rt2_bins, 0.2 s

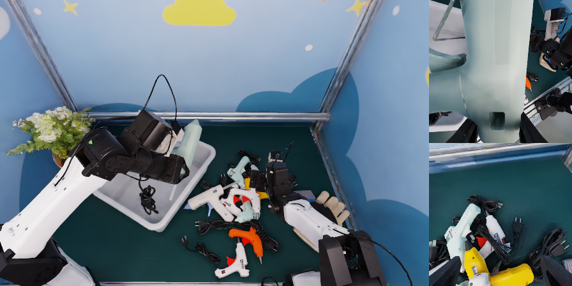R 375 -259 124, 81 -4 -59, -10 -99 -7, 92. L 241 35 344, 37 -45 -81, -40 -87 30, 44. Camera -136 -52 895, 65 -1 -76, 0 -100 1

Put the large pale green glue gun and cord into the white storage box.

0 127 137 131 135 137 116 0 132 127 108 138 139 130 255
